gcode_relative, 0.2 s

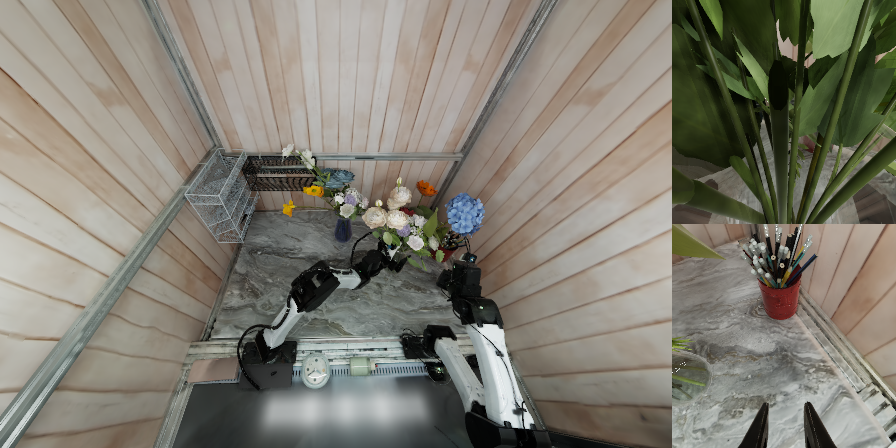R 198 -383 213, 65 -41 -64, -54 -84 -1, 23. L 350 -236 165, 53 -85 -1, -85 -53 0, 93. Camera -110 63 897, 64 -2 -77, -3 -100 1

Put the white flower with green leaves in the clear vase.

T1 G91 G1 X0.0 Y0.0 Z0.0 A0.0 B0.0 C0.0 S24.2
T2 G91 G1 X-6.7 Y10.4 Z2.3 A-0.3 B-0.2 C0.0 S93.8
